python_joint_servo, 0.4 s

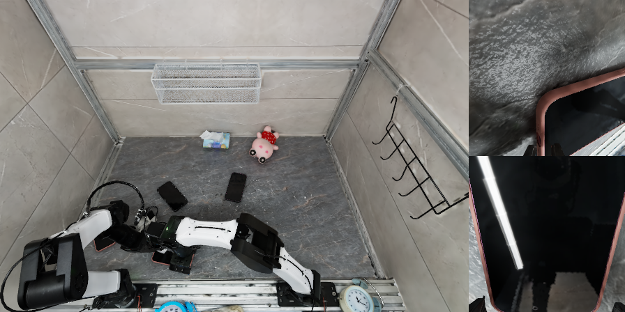R joints 74 128 102 -64 0 -5, 119 106 26, -1 -1 -100, 98 -20 0, 83. L joints 10 78 33 -58 29 25, 146 250 27, -12 -50 -86, -17 -84 52, 13. Camera -117 -57 888, 64 -1 -77, -1 -100 0
right.servo_j([1.298, 2.241, 1.772, -1.122, 0.006, -0.079])
right.gripper.move(0.083)
left.servo_j([0.175, 1.362, 0.584, -1.017, 0.498, 0.435])
left.gripper.move(0.013)

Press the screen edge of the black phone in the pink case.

right.servo_j([1.300, 2.232, 1.777, -1.136, 0.006, -0.073])
right.gripper.move(0.084)
left.servo_j([0.176, 1.364, 0.589, -1.025, 0.496, 0.442])
